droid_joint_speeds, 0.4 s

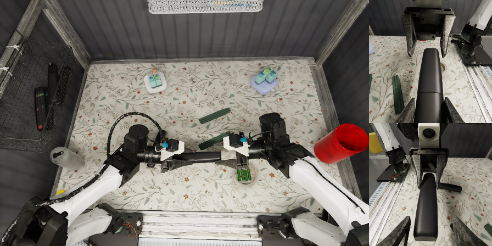R joints 19 71 39 -12 -63 -43, 211 -66 186, -2 95 -31, 100 2 1, 55. L joints -29 73 30 14 56 24, 203 32 168, 2 -96 -28, -100 -2 0, 34. Camera -1 -3 868, 42 7 -90, 2 -100 -6

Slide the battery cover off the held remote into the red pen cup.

[0.06, 0.02, -0.03, 0.14, 0.05, 0.09, 0.38, 0.00, 0.00, 0.00, 0.00, 0.00, 0.00, 1.00]
